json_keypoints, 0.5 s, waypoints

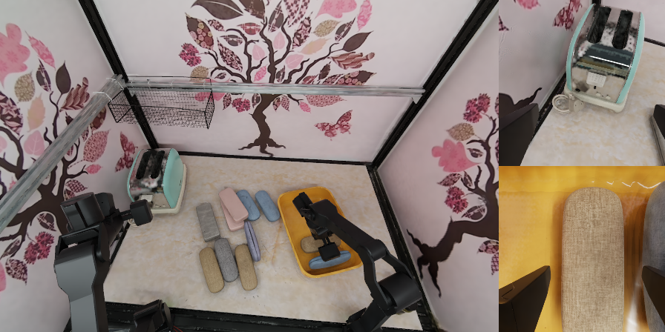R 297 -236 72, 10 -37 -92, -96 -27 0, 69. L 242 411 316, 73 31 -61, 39 -92 0, 86. Camera -43 18 885, 64 4 -77, 6 -100 0
{"right": {"points": [284.5, -191.9, 183.2, 340.0, -223.9, 72.4, 254.1, -248.5, 72.4]}, "left": {"points": [154.5, 373.7, 389.3, 262.8, 362.7, 316.2, 221.0, 460.1, 316.4]}}

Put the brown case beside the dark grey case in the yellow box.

{"right": {"points": [284.8, -191.7, 215.1, 340.9, -223.7, 104.3, 254.0, -248.3, 104.2]}, "left": {"points": [154.6, 373.7, 389.4, 262.8, 362.7, 316.1, 221.0, 460.1, 316.3]}}
